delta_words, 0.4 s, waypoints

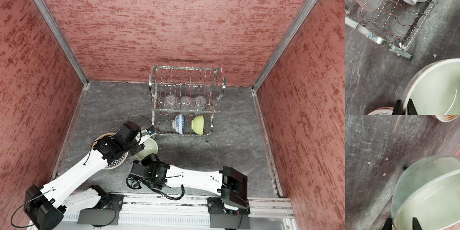R -70 846 266, -12 72 68, -54 -63 56, 21. L -128 813 345, 30 80 52, 51 33 -79, 6. Camera 991, 2 86 51, 100 -3 0

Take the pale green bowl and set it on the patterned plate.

R right 7 up 18 near 20 tipnear 6 cw 3 tipleft 8 open 1 L left 19 up 2 near 3 tipnear 6 cw 4 tipright 3 close 6
